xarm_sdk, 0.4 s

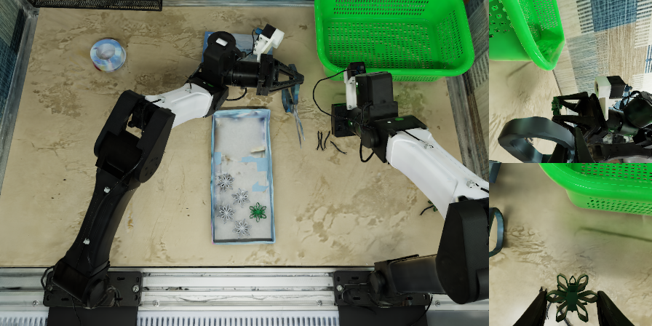R 379 -244 83, 56 5 -83, 10 -99 0, 46. L 445 -130 123, -8 -100 -3, -22 -1 98, 8. Camera 1 -2 870, 31 -1 -95, 0 -100 1
right.set_servo_cartesian([378.7, -243.9, 82.9, 179.7, -34.0, 6.1])
right.set_gripper_position(418)
left.set_servo_cartesian([445.0, -130.2, 122.6, 91.6, -12.4, -5.2])
left.set_gripper_position(70)

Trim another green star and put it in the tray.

right.set_servo_cartesian([298.1, -240.6, 89.7, 179.8, -32.9, 17.1])
right.set_gripper_position(395)
left.set_servo_cartesian([445.0, -130.2, 122.6, 91.6, -12.5, -5.2])
left.set_gripper_position(0)
